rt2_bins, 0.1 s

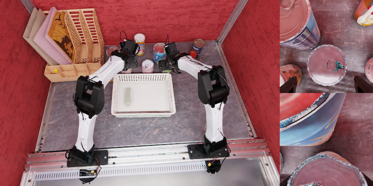R 524 -159 35, 51 5 -86, 11 -99 1, 74. L 507 101 94, 54 9 -84, 13 -99 -2, 85. Camera -81 43 853, 46 -2 -89, -6 -100 -1

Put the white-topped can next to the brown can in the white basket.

0 124 128 130 127 132 128 144 130 128 125 128 128 128 16
